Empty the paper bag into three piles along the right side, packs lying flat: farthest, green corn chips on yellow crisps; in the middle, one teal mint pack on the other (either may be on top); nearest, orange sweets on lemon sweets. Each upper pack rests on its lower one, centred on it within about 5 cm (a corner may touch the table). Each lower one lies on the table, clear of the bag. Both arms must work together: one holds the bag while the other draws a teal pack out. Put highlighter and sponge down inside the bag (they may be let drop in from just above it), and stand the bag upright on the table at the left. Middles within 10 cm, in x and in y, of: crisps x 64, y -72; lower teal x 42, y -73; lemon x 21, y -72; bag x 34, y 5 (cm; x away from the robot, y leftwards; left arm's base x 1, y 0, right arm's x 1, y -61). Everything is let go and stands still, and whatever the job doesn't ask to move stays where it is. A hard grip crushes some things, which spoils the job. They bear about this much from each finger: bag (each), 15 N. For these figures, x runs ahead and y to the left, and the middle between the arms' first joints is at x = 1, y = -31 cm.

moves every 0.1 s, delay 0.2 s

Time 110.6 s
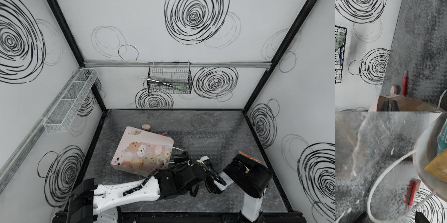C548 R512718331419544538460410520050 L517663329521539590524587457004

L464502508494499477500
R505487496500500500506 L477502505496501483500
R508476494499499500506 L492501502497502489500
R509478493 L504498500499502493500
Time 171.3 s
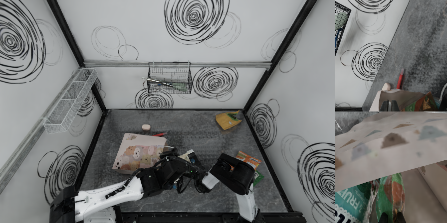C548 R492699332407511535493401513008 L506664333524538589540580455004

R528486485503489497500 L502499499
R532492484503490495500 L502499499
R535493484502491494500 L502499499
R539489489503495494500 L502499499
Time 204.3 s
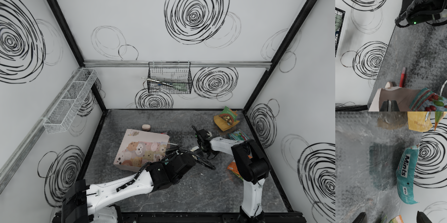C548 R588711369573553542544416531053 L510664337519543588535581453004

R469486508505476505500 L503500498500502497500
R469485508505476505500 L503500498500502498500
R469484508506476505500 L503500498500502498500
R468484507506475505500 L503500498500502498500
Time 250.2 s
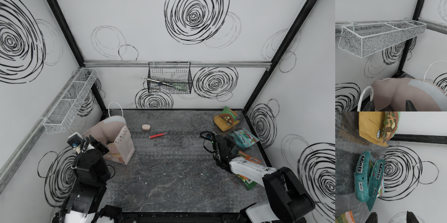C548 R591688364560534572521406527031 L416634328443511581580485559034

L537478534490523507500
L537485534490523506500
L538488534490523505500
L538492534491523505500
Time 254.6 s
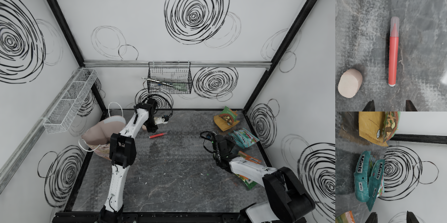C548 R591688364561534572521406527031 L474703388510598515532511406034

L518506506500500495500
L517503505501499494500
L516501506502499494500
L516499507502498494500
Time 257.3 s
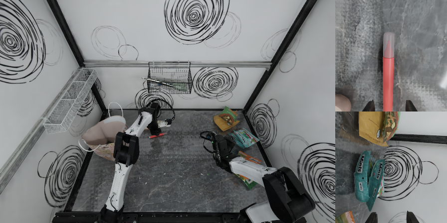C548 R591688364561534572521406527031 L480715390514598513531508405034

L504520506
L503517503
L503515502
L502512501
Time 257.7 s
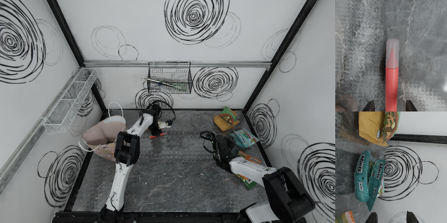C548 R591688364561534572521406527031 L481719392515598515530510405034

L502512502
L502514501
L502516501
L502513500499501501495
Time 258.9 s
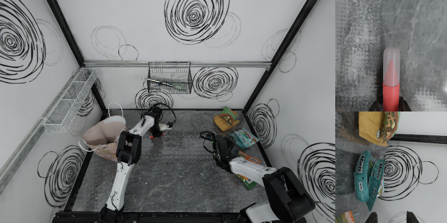C548 R591688364561534572521406527031 L482725392515598514530510405023

L499502501500500500495
L499502501500500500495
L499502501500500500495
L499502501500500500495
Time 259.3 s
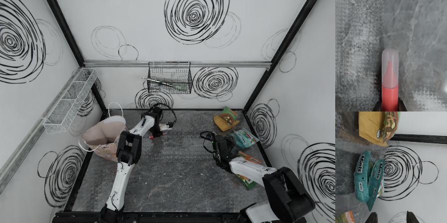C548 R591688364561534572521406527031 L482725392515598515530510405016

L499502501500500500495
L500502500500500500495
L500502500500500500508
hold
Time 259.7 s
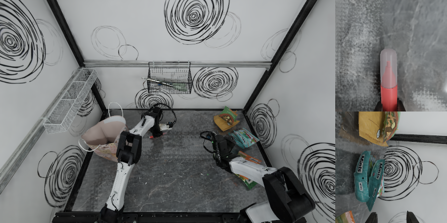C548 R591688364561534572521406527031 L482725392515598515530510405014

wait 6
L500486499
L500470499
L498451495501500501500
L496434490
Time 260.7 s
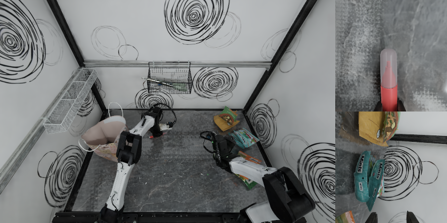C548 R591688364561534572521406527031 L482725393515598515530510405015

L492422481503499501500
L493428483504500500500
L493415481507500499500
L491413475508500500500
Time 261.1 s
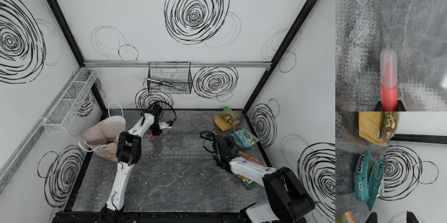C548 R591688364561534572521406527031 L481717391512598512530508405015

L491432477505499500500
L489430472506499500500
L486428468506499501500
L482421461506499501500
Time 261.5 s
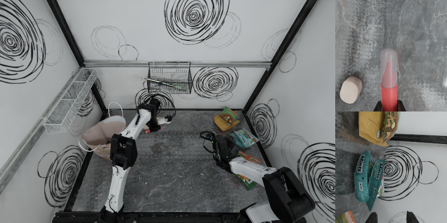C548 R591688364561534572521406527031 L479699387513597518530514406015

L486431469506499500500
L483432465507499500500
L479435460506499501500
L472432453506499502500
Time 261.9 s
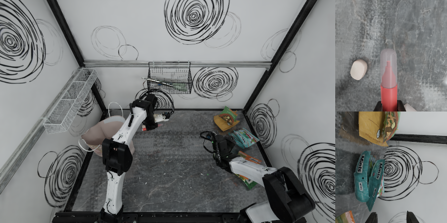C548 R591688364561534572521406527031 L475684380512597523530519407015

L478441463507499501500
L474441461507499501500
L465445460507498502500
L455443455508497504500
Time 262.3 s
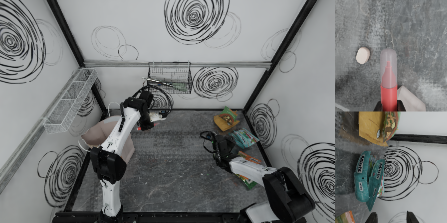C548 R591688364561534572521406527031 L471669371511595528530524408015

L464452462507498503500
L464458471508499503500
L462468480507499504500
L455472485507498505500
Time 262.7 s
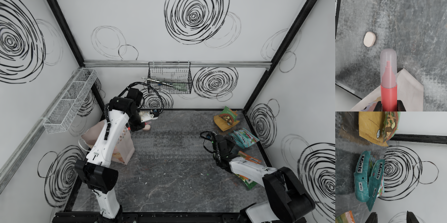C548 R591688364561534572521406527031 L461657363507594534532530410015

L451475487506498506500
L452477488506499506500
L452479489506499506500
L467481489505500504500
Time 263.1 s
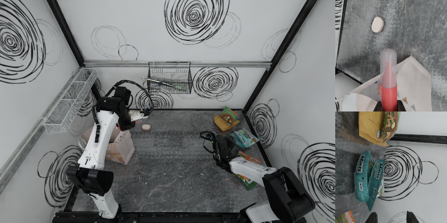C548 R591688364561534572521406527031 L447655363502593536534534412015

L469484489505501504500
L467487490505501504500
L463489490504500504500
L469485490505499503500
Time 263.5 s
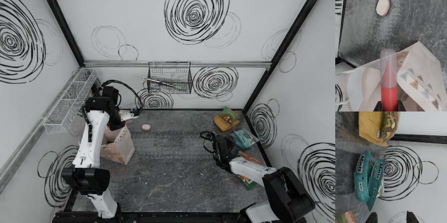C548 R591688364561534572521406527031 L435656364497593536534534413015

L477485491505501502500
L483488490504502502500
L484490490504501501500
L485489490504500501500
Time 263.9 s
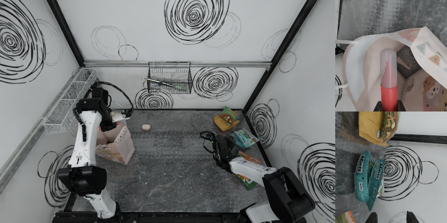C548 R591688364561534572521406527031 L424658363493594534535535413015

L489487491504501500500
L493485491505501500500
L494486491504501500500
L494487491504501500500
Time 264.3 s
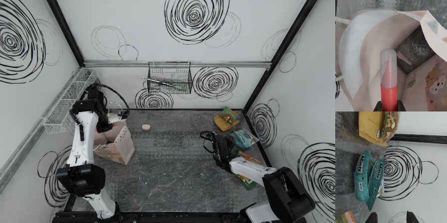C548 R591688364561534572521406527031 L419660363491594533535534413015

L494486491504500500500
L494487491504500499500
L497486492504500499500
L500485492504501499500
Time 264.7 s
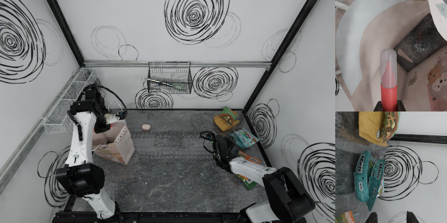C548 R591688364561534572521406527031 L416661362490594532535534413015

L503485493504501499500
L503485493504501499500
L503485493504501499500
L503485493504501499500
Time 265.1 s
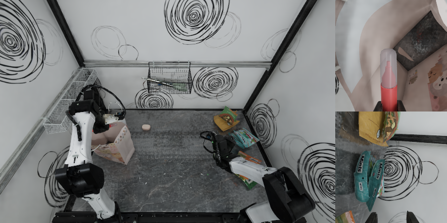C548 R591688364561534572521406527031 L415661362490594532535533412015

L503485493504500499500
L502486493504500500500
L501489494
L501494496
hold
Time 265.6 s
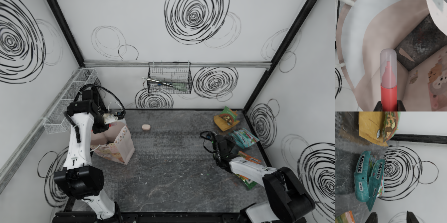C548 R591688364561534572521406527031 L416658361491593535535536413015

L500504500
L500503501
L500503501
L499503501
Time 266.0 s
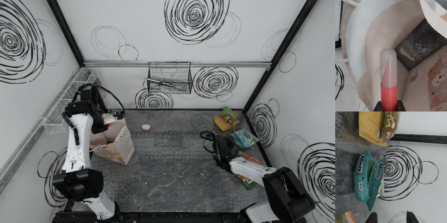C548 R591688364561534572521406527031 L416656360491593537535537414015

L500503501
L500503501
L500503501
L499503501
L499503501
L499502501499500500524
L500502501499500500524
L500501501499500500514
L500499500
L506485508508497500531
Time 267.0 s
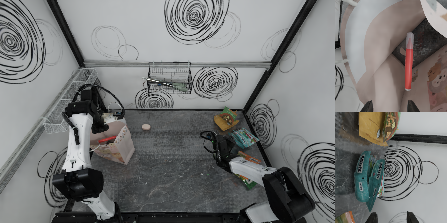C548 R591688364561534572521406527031 L416657360491593536535537414038

L512471516516493500531
L519459523523489499516
L524448525527487498500
L526443522529484495500
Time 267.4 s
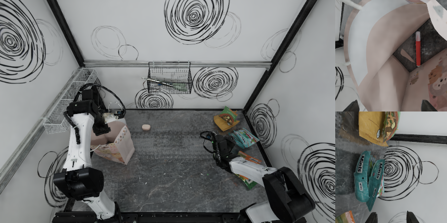C548 R591688364561534572521406527031 L417656363491592539537539416068

L525441520530482492500
L527447517528480488500
L529451515526480485500
L531459513522479481500
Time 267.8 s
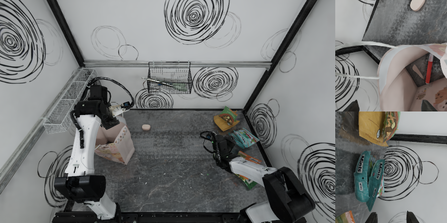C548 R591688364561534572521406527031 L429645369490581557550554432068

L532465511520479479500
L532473508516478477500
L533479507513478476500
L531488505509477476500
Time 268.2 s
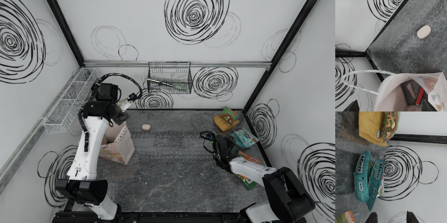C548 R591688364561534572521406527031 L439641372493576565566552446068

L529495506506476476500
L524503510504475477500
L521510515502475478500
L518514518501474479500
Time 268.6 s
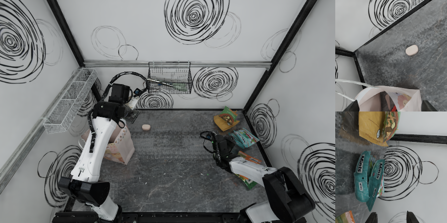C548 R591688364561534572521406527031 L451641372497575566584538461068

L516515520501474480500
L514515521501474480500
L512514522502473481500
L511513523503473482500
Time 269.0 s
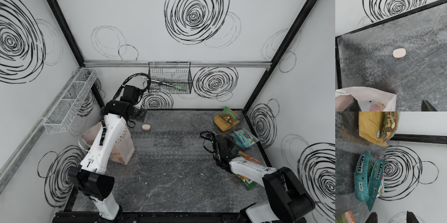C548 R591688364561534572521406527031 L457650376497580561596519480068

L511513524503473482500
L509514524503473483500
L508516525503472484500
L506518524503472485500
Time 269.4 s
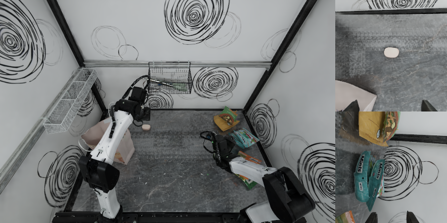C548 R591688364561534572521406527031 L461659380496583555600503503068

L506519524503472485500
L505521524503471486500
L504521525503471487500
L502523524503471487500
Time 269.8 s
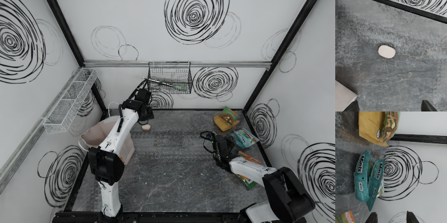C548 R591688364561534572521406527031 L463670386494586550596490528068

L501525523503471488500
L500526522503471489500
L499526523503471489500
L497528522503470490500
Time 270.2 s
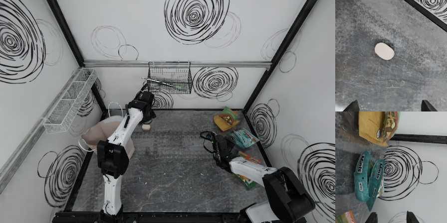C548 R591688364561534572521406527031 L465681391492589545583481552068

L496529521503470490500
L493528519503471492500
L492524517503473493500
L491519516503477495500
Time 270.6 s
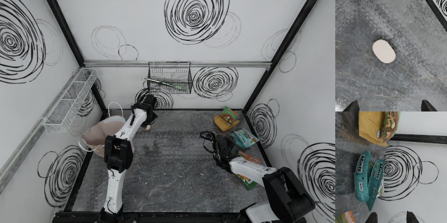C548 R591688364561534572521406527031 L466694395490591540565476572068

L492508513504483497500
L492505512504486498500
L492504510504487499500
L493506511503488499500
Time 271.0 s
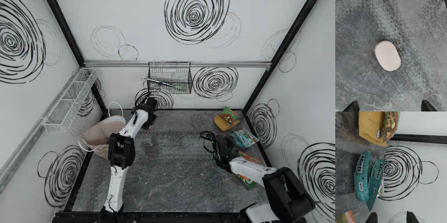C548 R591688364561534572521406527031 L466702397489593536548473584068

L493508510503489500500
L493507509502490500500
L492506507502491500500
L492505508502491501500
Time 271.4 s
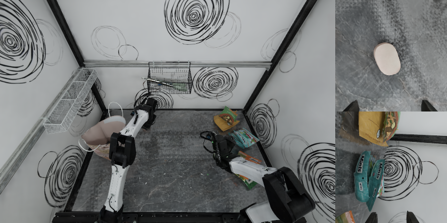C548 R591688364561534572521406527031 L465705399489593536540472587068

L492505507502491501500
L493503507502493501500
L494501505502495502500
L494498505502496502500
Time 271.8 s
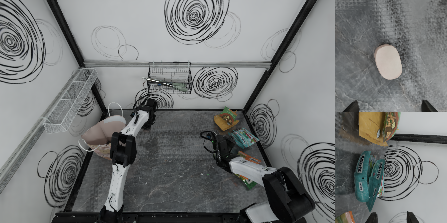C548 R591688364561534572521406527031 L465707400488593535534471589068

L494497505502497502500
L494497505502497502500
L494498505502497503500
L494499503501498503500
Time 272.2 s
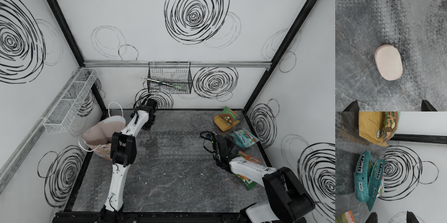C548 R591688364561534572521406527031 L465707400488593535533471590068

L495500502
L497500500
hold
hold
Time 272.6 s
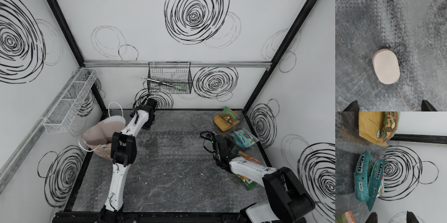C548 R591688364561534572521406527031 L464707401486592536532470590068

hold
hold
hold
hold
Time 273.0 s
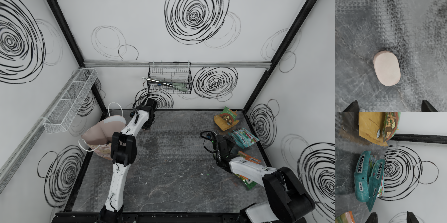C548 R591688364561534572521406527031 L463707401485592535532471590068

hold
L497511504499499499500
L492522507497499498500
L491531509496499498500
L492533509496500498500
L498522506498501497500
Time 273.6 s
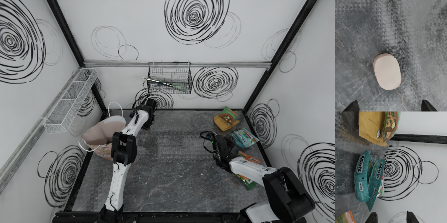C548 R591688364561534572521406527031 L462710402484593534531472591068

L503515508501502497500
L505510509502503497500
L504513509502503498500
L503514506500502498500
